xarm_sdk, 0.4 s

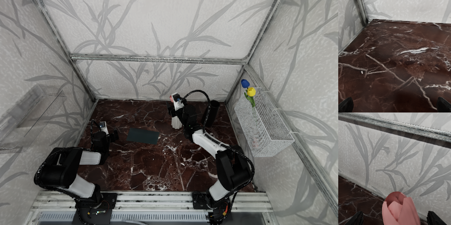R 474 -90 288, 91 42 -2, 41 -89 19, 71. L 384 336 77, 90 25 -37, 25 -97 -5, 93. Camera -86 -54 865, 63 -2 -78, 0 -100 3
right.set_servo_cartesian([473.6, -89.8, 287.8, 95.4, -78.9, 109.5])
right.set_gripper_position(651)
left.set_servo_cartesian([383.8, 335.9, 77.3, -172.2, -68.4, 6.9])
left.set_gripper_position(850)

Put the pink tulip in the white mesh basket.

right.set_servo_cartesian([478.5, -90.7, 295.4, 91.1, -78.6, 112.7])
right.set_gripper_position(512)
left.set_servo_cartesian([383.9, 336.0, 77.6, -172.1, -68.4, 6.9])
